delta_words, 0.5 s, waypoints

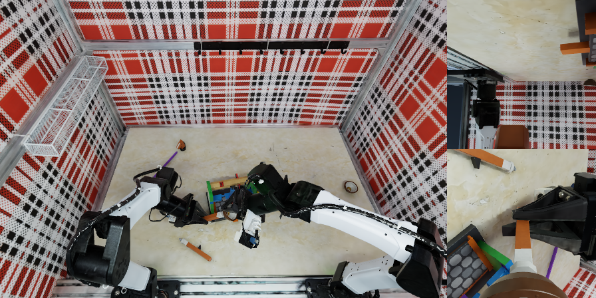R 26 677 308, -70 71 10, -70 -70 13, 55. L -64 764 320, 81 57 -15, 16 2 99, 14. Camera 886, 0 77 64, 100 0 0

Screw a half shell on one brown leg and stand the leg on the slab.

R left 2 down 1 tipnear 35 cw 35 tipleft 6 close 5 L up 1 away 1 tipaway 0 close 14
